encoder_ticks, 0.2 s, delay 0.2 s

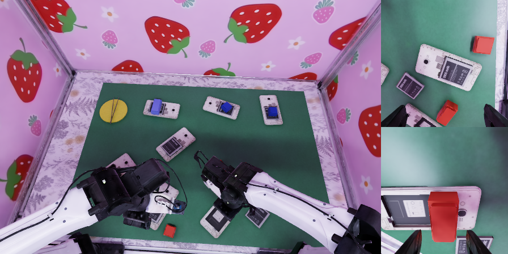R joints 49 90 56 -59 0 0, 159 -121 54, -4 -3 -100, 74 -67 -1, 51. L joints -52 71 58 -65 0 48, 145 116 139, 12 -16 -98, -98 17 -14, 86. Camera 26 -3 805, 48 2 -88, 4 -100 0
2610,3074,2680,1376,2047,2048,51,1458,2859,2710,1307,2048,2594,86

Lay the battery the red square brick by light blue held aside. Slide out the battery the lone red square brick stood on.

2587,3282,3055,1256,2052,2047,86,1418,2868,2693,1332,2045,2764,86
